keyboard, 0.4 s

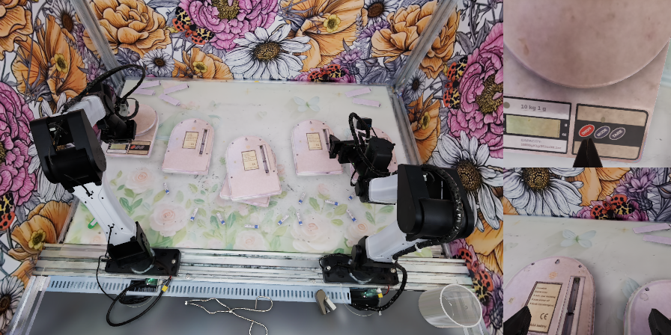R 299 727 543, -15 30 94, 99 5 14, 93. L -422 782 572, -1 97 24, 100 0 5, 0. Camera 842, 0 86 51, 100 0 0

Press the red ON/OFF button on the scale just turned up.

L> a1 f14
